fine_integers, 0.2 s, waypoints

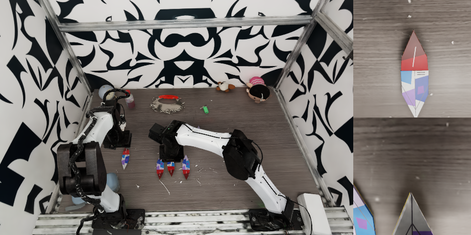R 239 108 36, 0 7 -100, 5 -100 -7, 32. L 275 325 99, 2 -1 -100, 2 -100 1, 57. Camera -148 70 882, 60 1 -80, 1 -100 -1
23887,10836,3613,-30676,-818,1,3211,27460,32472,9894,31358,351,355,5710

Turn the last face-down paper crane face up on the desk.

23391,9559,2681,-31490,-428,191,2663,26378,32686,9884,31425,340,-287,5730
